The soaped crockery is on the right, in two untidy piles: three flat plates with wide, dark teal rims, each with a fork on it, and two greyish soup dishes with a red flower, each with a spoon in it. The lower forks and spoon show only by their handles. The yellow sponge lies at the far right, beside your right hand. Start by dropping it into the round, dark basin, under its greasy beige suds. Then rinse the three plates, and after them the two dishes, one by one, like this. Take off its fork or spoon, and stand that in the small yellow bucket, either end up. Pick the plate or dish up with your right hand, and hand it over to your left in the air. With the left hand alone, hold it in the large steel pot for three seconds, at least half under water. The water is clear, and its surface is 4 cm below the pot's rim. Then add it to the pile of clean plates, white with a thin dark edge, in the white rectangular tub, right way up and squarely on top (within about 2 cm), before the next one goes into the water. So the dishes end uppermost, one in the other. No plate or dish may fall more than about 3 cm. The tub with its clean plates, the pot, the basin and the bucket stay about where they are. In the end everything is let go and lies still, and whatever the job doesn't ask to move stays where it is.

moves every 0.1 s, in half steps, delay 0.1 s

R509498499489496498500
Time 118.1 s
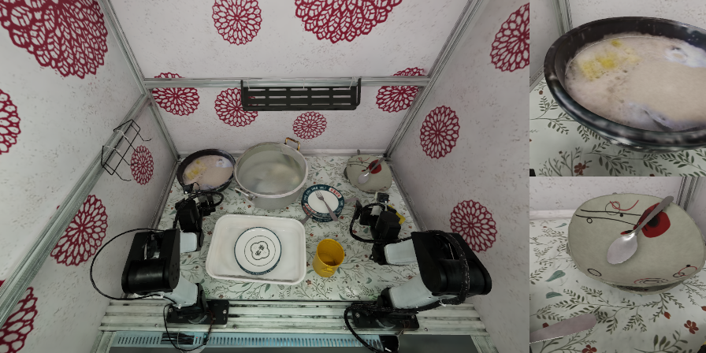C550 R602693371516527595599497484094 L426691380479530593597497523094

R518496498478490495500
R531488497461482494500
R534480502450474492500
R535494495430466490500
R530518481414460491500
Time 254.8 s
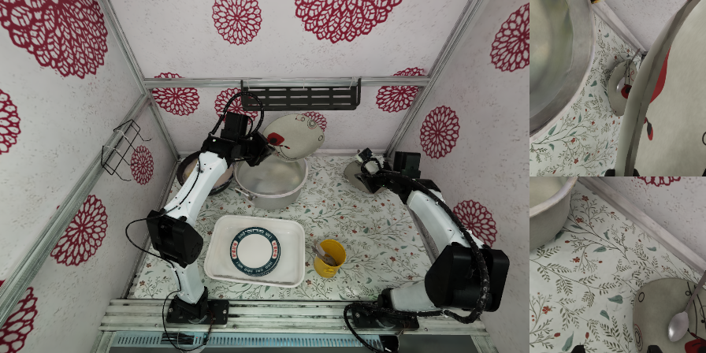C550 R590663385473560576585477548034 L503638394564557551552419525005

R650576523452608533500 L418682550442494544496
R638564516457598530500 L436688526442496544496
R625564506460588526500 L454680506448498540496
R586574486460562519500 L473672487453498537496
R554584470459544514500 L483664480458498534496
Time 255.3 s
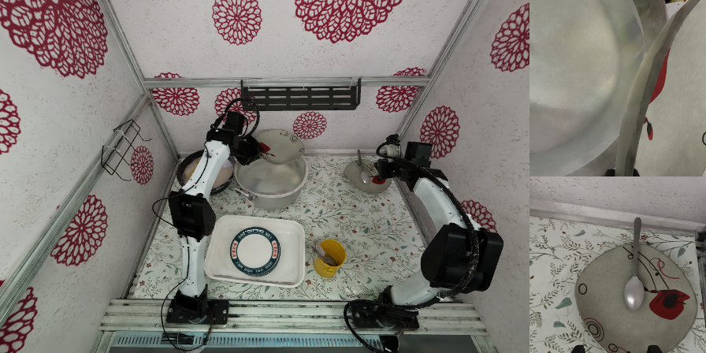C550 R611660396499561580600495505034 L493663406549578540565437543005

R534590460459530510500 L490660480461498532496
R529588460459524507500 L495666477461498532496
R526586462461520506500 L496666474460498530496
R526584462463518505500 L492662472460498530496
R521578463464516504500 L485632472464498525496
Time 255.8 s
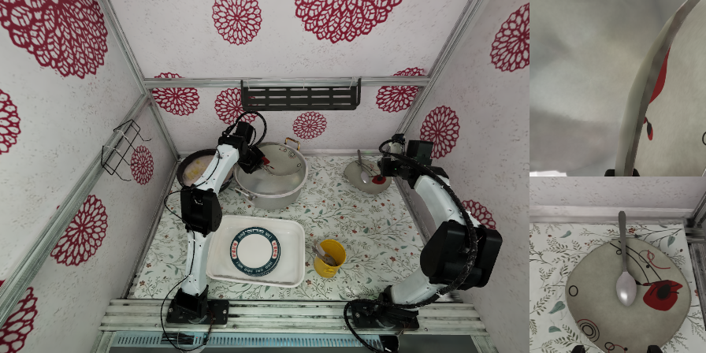C550 R613664396502565576600499498034 L495680407540586533572449548005

R515560464471512502500 L480602468469498522496
R507540470479508501500 L477574467473498517496
R500526478485502502500 L479560466476498515496
R498518485489500502500 L480560465476498515496
R496512490494498502500 L480560465475498513496
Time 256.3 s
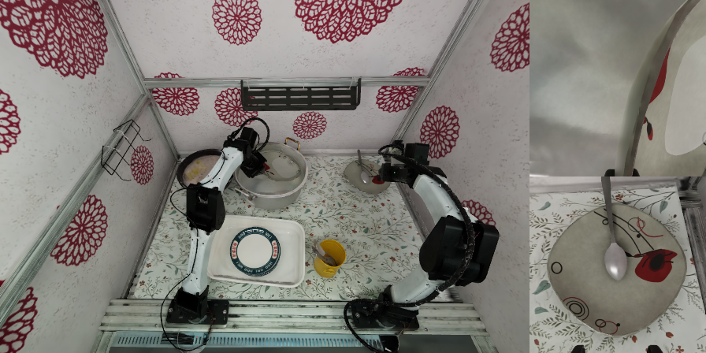C550 R615670392506573568600499492034 L494685408536588531573453549005

R497506495 L480558465475498513496
L485556465474498512496
L485548465478500510496
L490532469481500507496
L493512478489500505496
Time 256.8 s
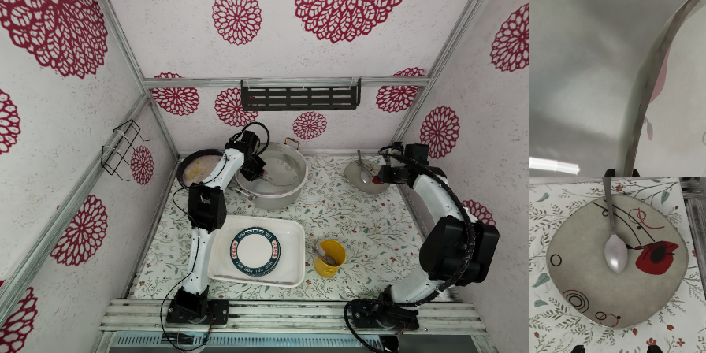C550 R615671391506574567600499492034 L492693405531592523575461554005

L498496489
L502490499
L504488502
L504488502
L504488502
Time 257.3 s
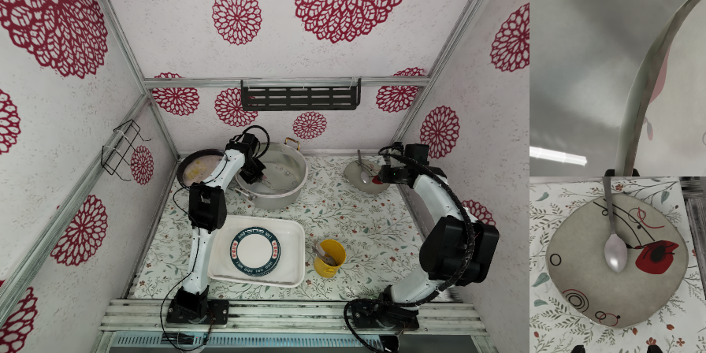C550 R615672391506574567600499492034 L492694403530593520575464555005

L502488503
R499496503 L500488504
R499496503 L500490504
R499496503 L499492503
R499496503
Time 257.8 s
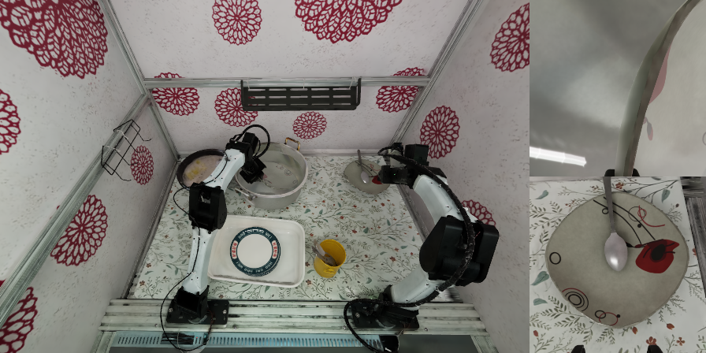C550 R615672391506574567600499493034 L492693403531593521575463554005

hold
hold
R502516525498498501500
R502534551496496500500
R505562589489492502500
R504576618488488500500
